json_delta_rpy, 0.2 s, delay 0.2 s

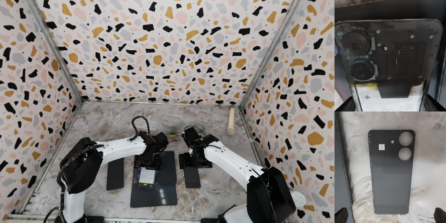R 241 -182 85, 14 0 -99, 7 -100 1, 100. L 240 36 37, -1 2 -100, -6 -100 -2, 80. Camera -99 -40 831, 68 -1 -74, 1 -100 3

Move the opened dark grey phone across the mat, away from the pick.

{"left": {"position": {"x": -12.3, "y": -3.0, "z": -0.3}, "rotation": {"roll": 0.2, "pitch": 0.0, "yaw": -8.1}, "grip": 0.57}}
